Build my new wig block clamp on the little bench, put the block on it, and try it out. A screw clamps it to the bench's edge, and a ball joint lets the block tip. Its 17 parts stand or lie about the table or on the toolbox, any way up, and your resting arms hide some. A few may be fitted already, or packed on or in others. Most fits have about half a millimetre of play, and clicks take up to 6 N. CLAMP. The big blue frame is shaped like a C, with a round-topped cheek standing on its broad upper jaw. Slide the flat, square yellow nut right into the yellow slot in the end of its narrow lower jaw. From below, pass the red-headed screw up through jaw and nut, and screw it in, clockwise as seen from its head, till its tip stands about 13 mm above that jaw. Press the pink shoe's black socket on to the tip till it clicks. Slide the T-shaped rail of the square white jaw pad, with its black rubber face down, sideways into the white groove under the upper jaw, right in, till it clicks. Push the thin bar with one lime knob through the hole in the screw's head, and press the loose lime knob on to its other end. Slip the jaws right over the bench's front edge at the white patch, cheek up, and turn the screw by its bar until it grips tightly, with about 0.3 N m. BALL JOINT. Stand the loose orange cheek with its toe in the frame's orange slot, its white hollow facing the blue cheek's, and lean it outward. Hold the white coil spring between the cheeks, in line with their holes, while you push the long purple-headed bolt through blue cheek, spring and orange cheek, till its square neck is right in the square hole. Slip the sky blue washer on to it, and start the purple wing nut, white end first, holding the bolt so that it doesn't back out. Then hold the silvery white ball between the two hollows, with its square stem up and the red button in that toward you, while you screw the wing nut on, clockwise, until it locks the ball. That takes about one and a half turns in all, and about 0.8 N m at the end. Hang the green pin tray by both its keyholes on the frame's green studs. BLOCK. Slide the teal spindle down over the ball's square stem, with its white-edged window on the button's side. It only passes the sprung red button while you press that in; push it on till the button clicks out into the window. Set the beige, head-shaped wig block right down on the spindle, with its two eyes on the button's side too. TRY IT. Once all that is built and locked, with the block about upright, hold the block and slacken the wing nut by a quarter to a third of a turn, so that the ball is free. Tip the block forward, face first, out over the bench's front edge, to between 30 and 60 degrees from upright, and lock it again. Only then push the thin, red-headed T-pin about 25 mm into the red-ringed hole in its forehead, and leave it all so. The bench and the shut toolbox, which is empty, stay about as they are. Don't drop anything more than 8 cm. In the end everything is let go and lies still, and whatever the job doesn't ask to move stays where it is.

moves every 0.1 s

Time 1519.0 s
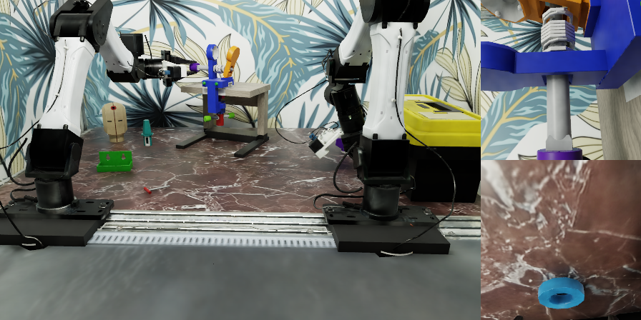C519 R578584477534594496522497598050 L467530551593499536501600500026

R503515504499497500500 L505501498
R503515503498498499500 L506501497
R503515501497498499500 L506501497
R503515500497498500500 L507501496
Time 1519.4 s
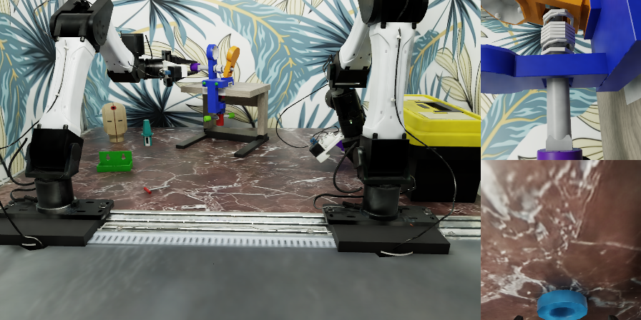C519 R578587477534594495521498598050 L468530550594499535501600500026

R503513500498498500500 L508501496
R502511501 L507501496
R501509502 L506501497498498500490
R501508503 L505501497498498500490
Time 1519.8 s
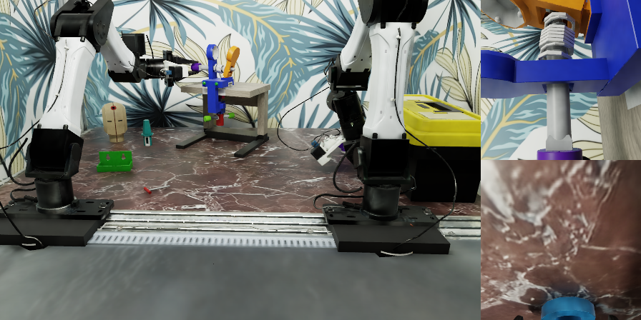C519 R579588476534594494521498598050 L469530550594499535501600500026

R501507503 L504501497498498500490
R501507503 L504501497498498500490
R501507503 L504501497498498500490
R500506502 L504501498
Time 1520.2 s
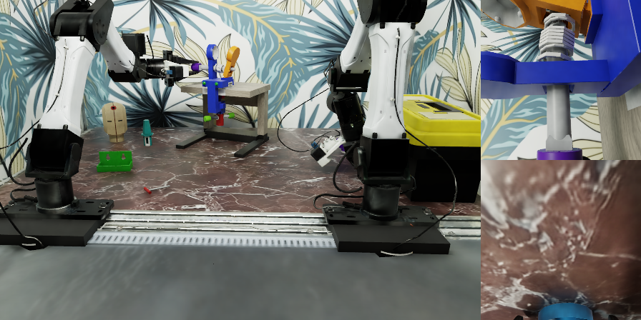C519 R579589477534594494520499598050 L469530550593500536501600499026

R500504502 L504501498
L504501499
L504501499
L503501499
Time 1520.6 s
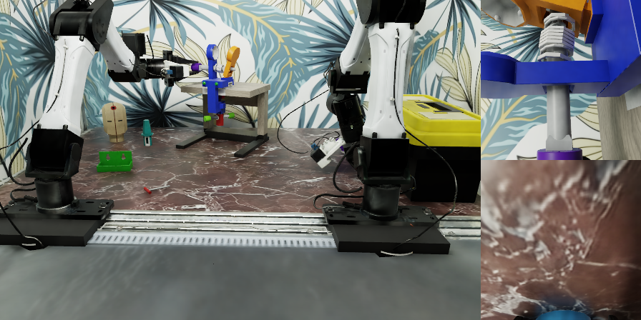C519 R579590477534594494519499598050 L469530550593500537501600499026

L503501499
L503501499
L503501499
L503501499
L503501499
L503501499
L503501499
L503501499
L503501499
R500500500500500500460 L503501499
R500500500500500500460 L503501499
R500500501500500500469 L503501499
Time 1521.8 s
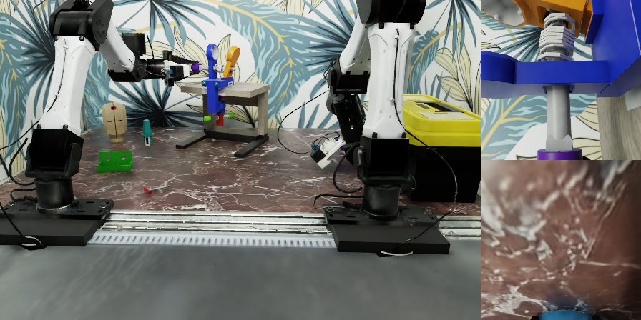C519 R579590477534594494519500598032 L469530550593500537501600498026

R500500501500500500470 L503501499
R500500501500500500470 L503501499
L503501499
L503501499
L503501499
L503501499
L503501499
L503501499
L503501499
L503501499
L503501499
L502501499
L503501499
L503501499
L503501499
L503504499496500502490
L503507499492500503490
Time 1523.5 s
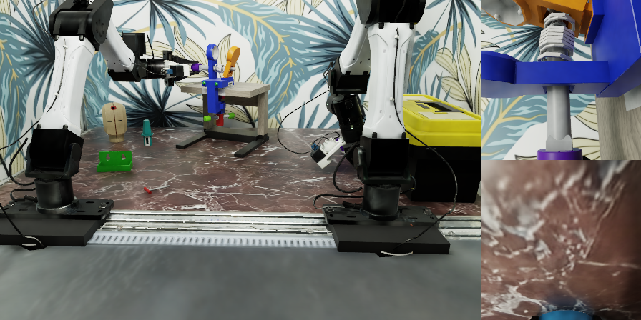C519 R579590477534594493519500598032 L469530550593501537500600496026

L503507499491501503490
L503506499492501504490
L503506499493502504490
L503505499494502504490
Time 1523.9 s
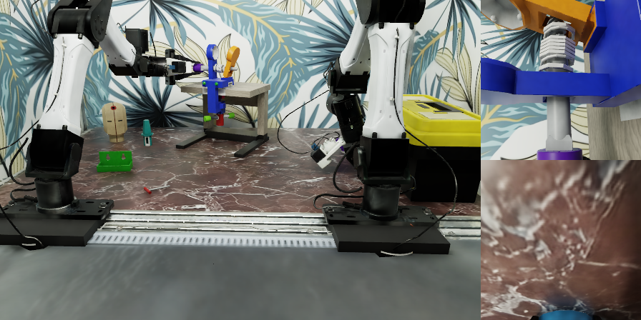C519 R579590477534594493519500598032 L471530548593507537498599488026

L498505501494502504490
L490505504494500504490
L488505505494500504490
L488505505494500504490
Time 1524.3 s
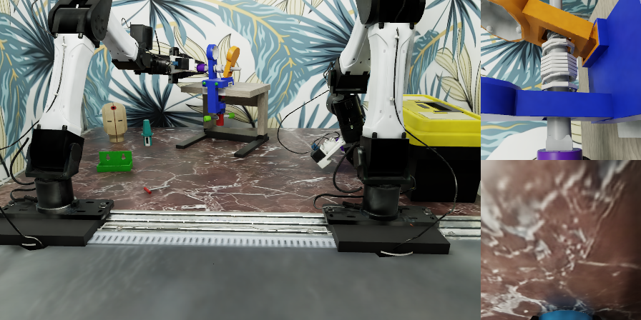C519 R579590477534594493519500598032 L473530548593512535495598481026

L488505504494500504490
L488505504495499504490
L487505504495499504490
L488505504494500504490
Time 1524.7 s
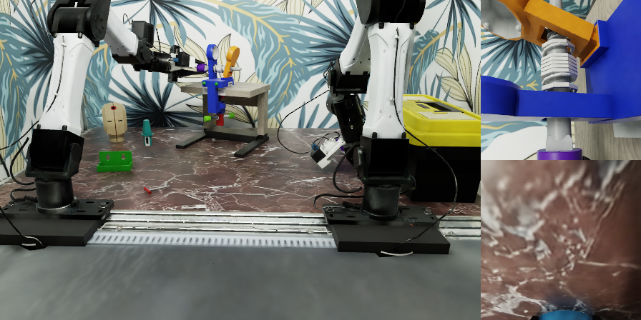C519 R579590477534594493519500598032 L473530548592516534492597476026

L488503505496500504490
L488501506498500503490
L488497507504500501490
L489494508509501499490
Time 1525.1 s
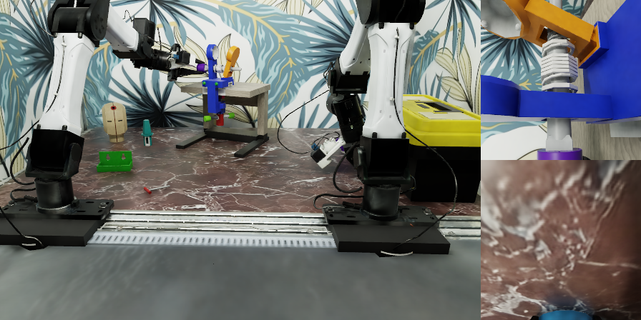C519 R579590477534594493519500598032 L473530548592520534490595472026

L488494508511501498490
L488494508512500497490
L488494508513500496490
L488494508513500496490
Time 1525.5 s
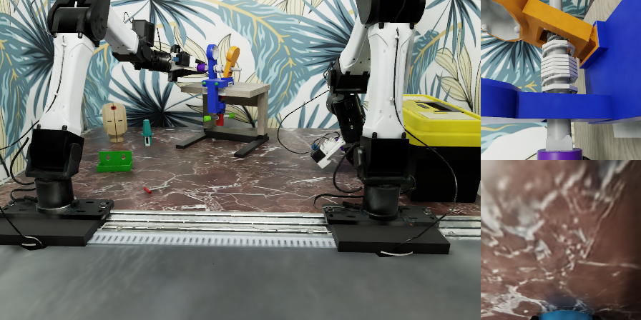C519 R579590477534594493519500598032 L473530548592517534491597477026

L488494507512500496490
L488494507512500496490
L488494507512500496490
L488494507512500496490
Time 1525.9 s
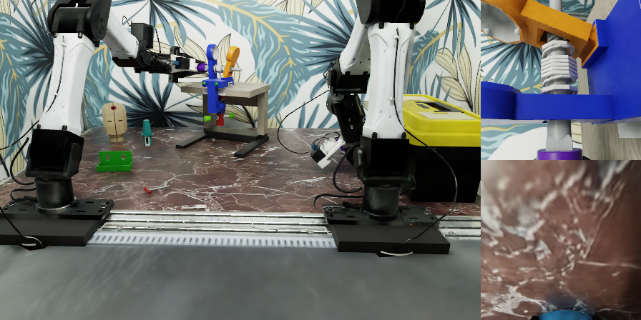C519 R579590477534594493519500598032 L473530548593512535493598483026

L488494507512500496490
L488495507513500495490
L488495507513500495490
L488495507513500495490
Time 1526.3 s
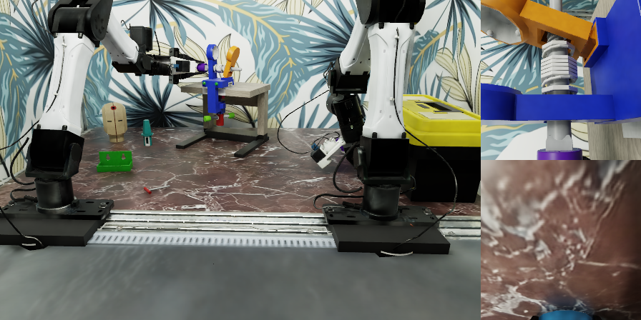C519 R579590477534594493519500598032 L473530548593508537496599489026

L489496507513500496490
L489497507512501496490
L489498506511501496490
L489500506510501496490
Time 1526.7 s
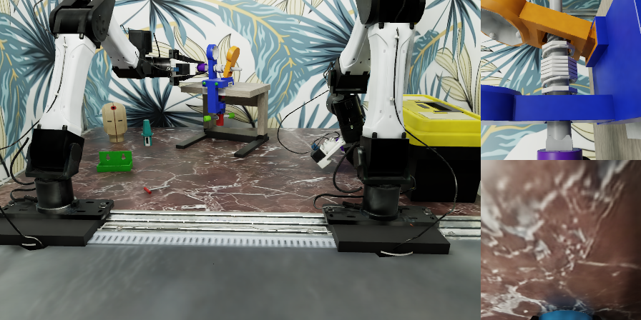C519 R579590477534594493519500598032 L473530548593504537499600493026

L489499506509501497490
L489500506508501498490
L489500506507500498490
L488500506507500499490
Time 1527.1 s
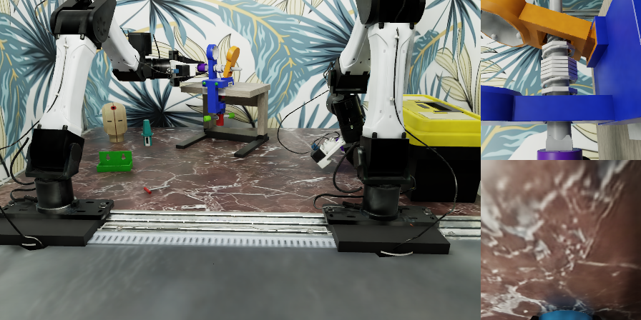C519 R579590477534594494519500598032 L473530548593501537501600496026

L489499506506500499490
L489500506506500499490
L490500505505500499490
L492500504504500499490
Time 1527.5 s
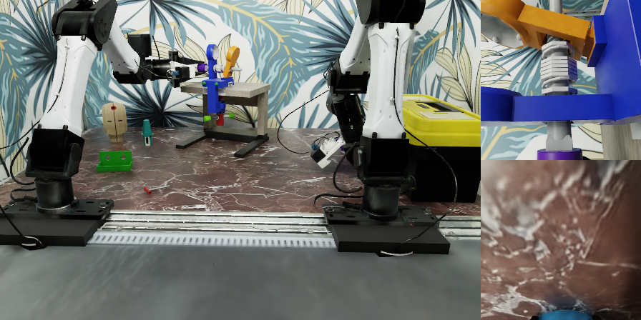C519 R579590477534594494519500598032 L473530548593498535502600500026

L492500504
L493500504
L496500502
hold
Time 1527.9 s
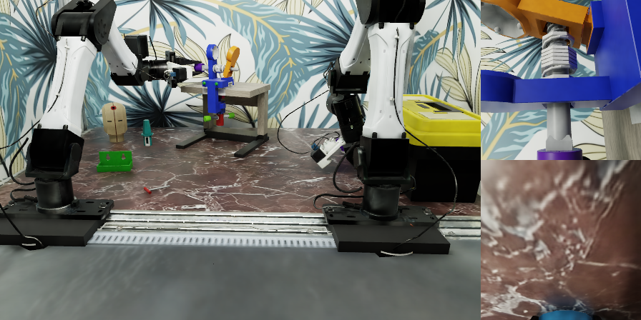C519 R579590477534594494519500598032 L471530549593497536502600502026

hold
hold
L503501500498500501490
L504502500497500501490
L506502499497500501490
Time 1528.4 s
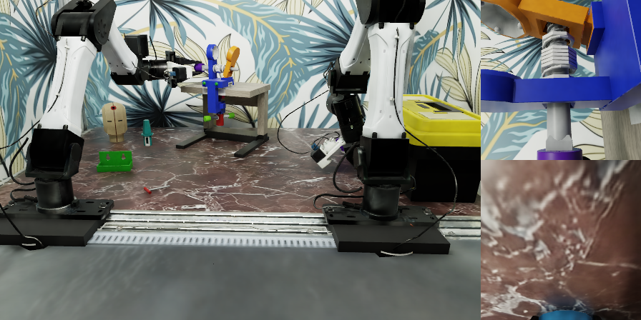C519 R579590477534594494519500598032 L471530549593498536502600501026

L507502498497499501490
L507502498497499501490
L507501497497499501490
L509501497497499502490
L510501496497499502490
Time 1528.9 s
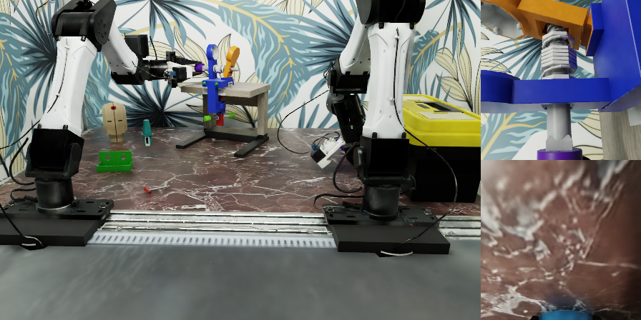C519 R579590477534594494519500598032 L471530549593498536502600500026

L510500496497499502490
L509500496498499502490
L509500496498498501490
L509500496
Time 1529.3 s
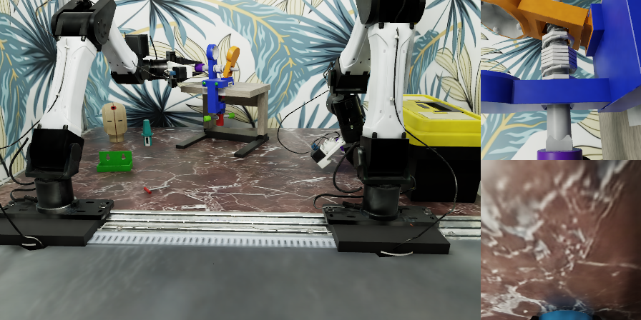C519 R579590477534594494519500598032 L471530549593499535502600499026

L509500496
L509500496
L508500497
L504500499
